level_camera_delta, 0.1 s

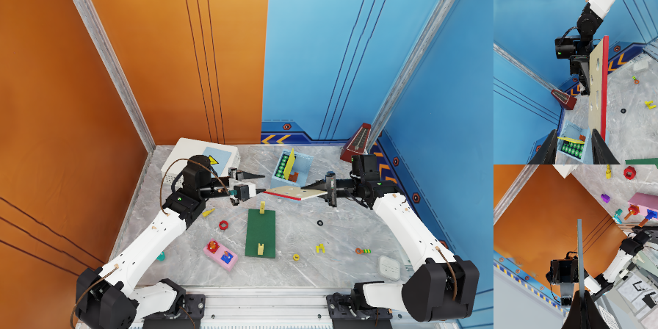R 181 598 398, -97 20 10, 7 70 -71, 5. L 38 539 380, 98 10 18, 6 69 -72, 36. Camera 900, 0 77 64, 100 0 0

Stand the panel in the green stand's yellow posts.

R500500500500500500495 L505513486501500499501
